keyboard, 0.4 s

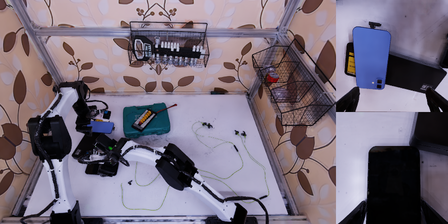R -293 880 397, -51 86 3, 5 0 100, 71. L -369 787 567, 7 100 -2, 5 -2 -100, 92. Camera 895, 0 77 64, 100 -1 0

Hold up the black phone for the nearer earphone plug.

R> d7 r38 s4 x21
